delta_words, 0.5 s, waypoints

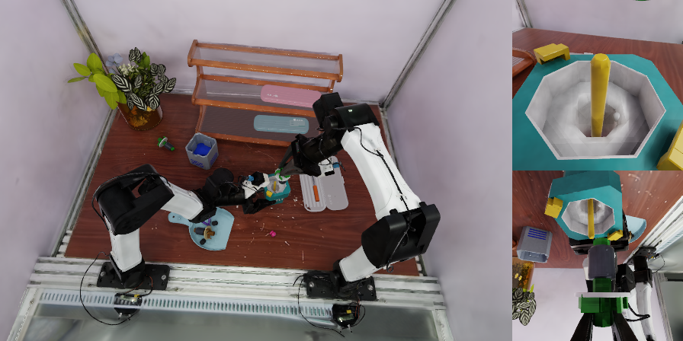R 90 634 380, -64 76 -5, 5 -2 -100, 14. L 62 798 388, 93 29 22, 23 0 -97, 58. Camera 883, 2 86 51, 100 -2 0

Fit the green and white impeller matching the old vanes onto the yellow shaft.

R left 9 down 2 away 11 tipaway 2 tipleft 4 close 14 L right 1 up 1 tipright 1 close 41
